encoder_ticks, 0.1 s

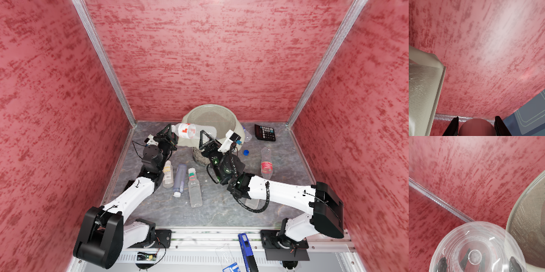R joints 62 89 61 39 40 49, 310 49 373, 92 36 16, 33 -48 -81, 52. L joints -14 70 35 43 -3 -110, 392 208 323, 97 -21 15, -6 37 93, 30. Camera -117 63 882, 64 -1 -77, 0 -100 1
2759,3059,2747,2490,2501,2605,52,1883,2839,2448,2539,2016,794,30

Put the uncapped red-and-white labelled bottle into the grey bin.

2751,3068,2759,2486,2491,2599,11,1885,2836,2451,2531,2025,789,0
